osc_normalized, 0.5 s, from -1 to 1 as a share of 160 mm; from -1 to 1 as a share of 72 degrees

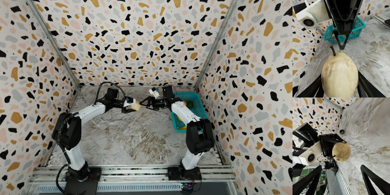R 371 -62 216, 14 90 -40, 29 -43 -86, 92. L 387 3 183, 14 -90 -42, -95 0 -31, 61. Camera -118 -58 899, 63 -2 -78, -1 -100 1

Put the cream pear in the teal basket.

[-0.001, 0.005, 0.004, 0.004, 0.001, 0.001, -1.00, 0.000, 0.000, -0.003, 0.000, 0.000, 0.000, 0.56]
